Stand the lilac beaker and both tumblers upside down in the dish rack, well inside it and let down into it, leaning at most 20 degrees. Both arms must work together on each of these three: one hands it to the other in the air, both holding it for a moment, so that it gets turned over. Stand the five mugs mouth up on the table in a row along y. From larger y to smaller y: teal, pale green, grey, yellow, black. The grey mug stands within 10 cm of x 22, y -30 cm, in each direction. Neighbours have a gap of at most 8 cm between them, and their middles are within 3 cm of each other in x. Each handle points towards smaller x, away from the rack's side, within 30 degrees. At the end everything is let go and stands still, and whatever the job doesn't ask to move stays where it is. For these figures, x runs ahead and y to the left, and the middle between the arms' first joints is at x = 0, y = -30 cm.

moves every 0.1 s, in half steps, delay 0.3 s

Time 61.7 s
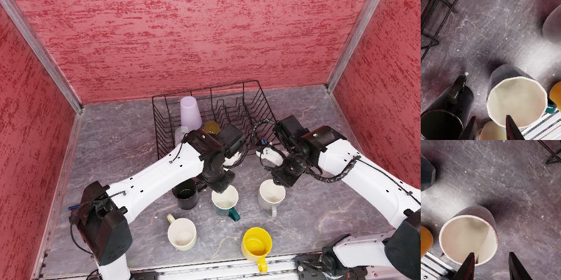C555 R553680337485598511565502576037 L501675333510599511575500434032

L507566515505500492500
L511554515505500492500
L511546513503500492500
L511528513503500494480
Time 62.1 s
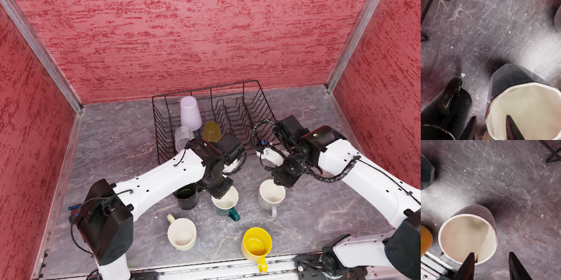C555 R553680337485598510565502576037 L499685332508599509574500433032

L507516511503498494481
L507506509503498494477
L503504506501498494487
L502502504500498496494
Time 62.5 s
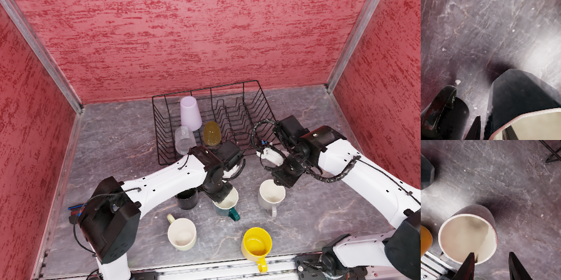C555 R553680337485598510565502576037 L500692332509599510574500433014

L504502504500498496494
L504502504500498496494
L504502504
L504502504
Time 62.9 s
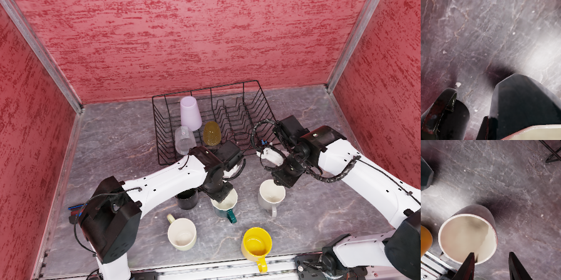C555 R553680337485598510565502576037 L500692333509599510574501432008

L504498502
L502494502
L498458498498500496494
L495424493
L475374490498508498494
L461328488500516496494
L425310483502526496494
L394314472500532498494
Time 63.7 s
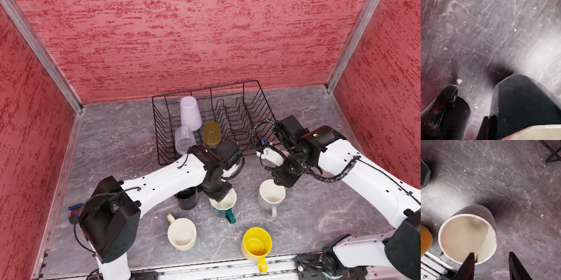C555 R553680337485598510565502576037 L499688332507599508574500433008

L363344463504540498494
L351370460508548497494
L340400455516554496494
L338418453522560496494
